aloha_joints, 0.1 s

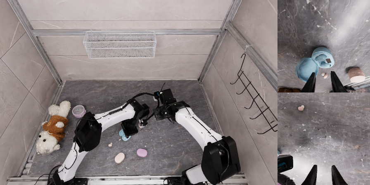R joints 21 84 63 -41 0 -1, 338 -179 151, 46 18 -87, 36 -93 0, 26. L joints -50 132 113 -86 -5 13, 257 13 58, -10 25 -96, -91 -42 -2, 28. Camera -122 -53 891, 64 -1 -77, -1 -100 0
[-0.878, 2.312, 1.965, -1.493, -0.079, 0.227, 0.30, 0.358, 1.461, 1.108, -0.711, 0.003, -0.015, 0.27]

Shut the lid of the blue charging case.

[-0.875, 2.202, 1.966, -1.527, -0.077, 0.112, 0.53, 0.362, 1.439, 1.111, -0.735, 0.008, -0.011, 0.27]
